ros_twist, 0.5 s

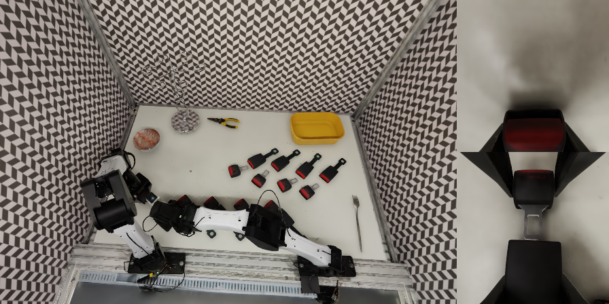R 186 310 18, 39 55 -74, 82 -57 1, 49. L 251 400 24, -9 -15 -99, 79 -61 2, 50. Camera -117 49 971, 53 0 -85, 1 -100 0

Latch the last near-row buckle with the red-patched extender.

right_twist: {linear: {x: 0.000, y: -0.001, z: 0.000}, angular: {x: 0.01, y: 0.00, z: 0.00}}
right_gripper: {position: 0.034}
left_twist: {linear: {x: -0.024, y: -0.026, z: 0.002}, angular: {x: -0.08, y: 0.09, z: -0.02}}
left_gripper: {position: 0.034}
